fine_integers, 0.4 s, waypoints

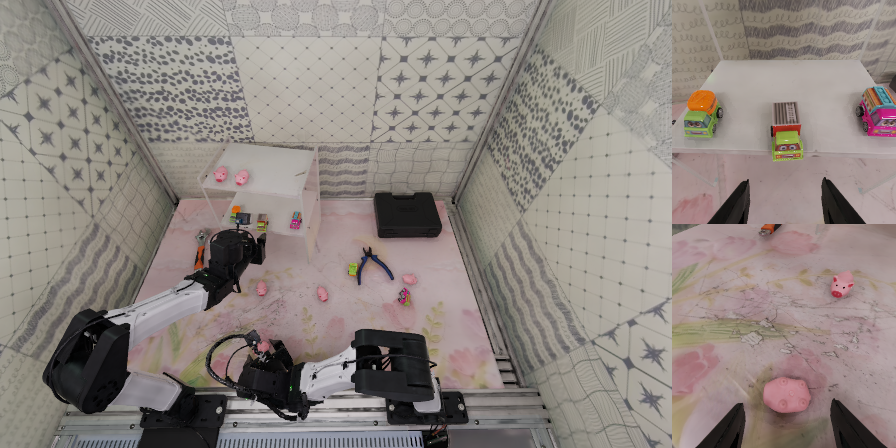R 129 124 60, 67 48 -56, 59 -80 2, 62. L 414 159 195, 91 -13 -38, -15 -99 -3, 52. Camera -119 -69 903, 63 -1 -77, -1 -100 1
12895,12387,6014,-24239,-8113,-12899,6209,41380,15930,19540,25499,-2219,17087,5178

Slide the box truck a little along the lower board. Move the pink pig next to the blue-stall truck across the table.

13236,11697,6429,-24303,-7614,-13554,6310,41557,15955,19929,25080,-1892,17483,5240
